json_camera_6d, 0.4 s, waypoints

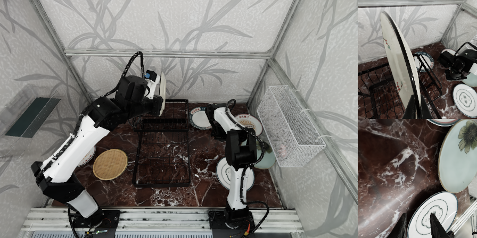R 260 120 924, 47 64 62, 78 3 -62, 31. L -74 -73 660, 46 -25 85, 88 26 -40, 6. Camera 883, 1 -64 -77
{"right": {"position": [0.260, 0.120, 0.924], "rotation": [0.415, -0.771, 0.483, 0.782, 0.031, -0.623], "gripper": 0.031}, "left": {"position": [-0.074, -0.073, 0.660], "rotation": [0.120, -0.932, -0.343, 0.882, 0.259, -0.395], "gripper": 0.006}}

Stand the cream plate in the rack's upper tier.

{"right": {"position": [0.291, 0.157, 0.928], "rotation": [0.356, -0.711, 0.607, 0.704, -0.223, -0.675], "gripper": 0.030}, "left": {"position": [-0.071, -0.080, 0.658], "rotation": [0.079, -0.935, -0.345, 0.877, 0.230, -0.422], "gripper": 0.000}}
